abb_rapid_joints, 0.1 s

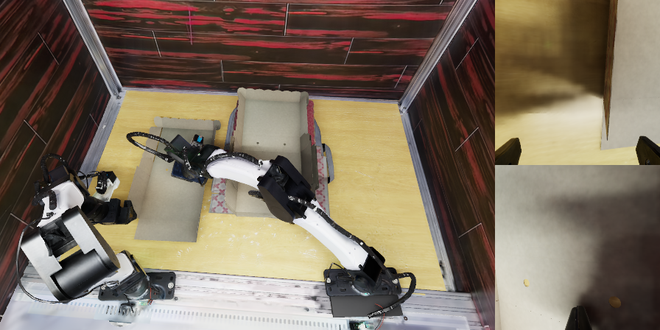R joints 56 150 127 -34 5 65, 359 213 16, 38 40 -83, -8 -88 -46, 0. L joints 35 73 39 -52 15 37, 186 383 58, 20 -18 -96, -5 -98 18, 89. Camera -173 2 889, 54 0 -84, -2 -100 -1
T_ROB_R: MoveAbsJ [55.9,149.8,127.0,-33.6,5.5,64.8], vmax, fine, tool0;
T_ROB_R: g_MoveTo 0.0;
T_ROB_L: MoveAbsJ [35.4,73.3,39.3,-52.0,14.9,36.8], vmax, fine, tool0;
T_ROB_L: g_MoveTo 89.4;

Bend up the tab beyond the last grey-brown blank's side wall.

T_ROB_R: MoveAbsJ [56.0,150.2,126.2,-33.3,5.2,64.4], vmax, fine, tool0;
T_ROB_L: MoveAbsJ [38.7,71.7,35.2,-51.2,14.4,41.8], vmax, fine, tool0;
T_ROB_L: g_MoveTo 89.0;
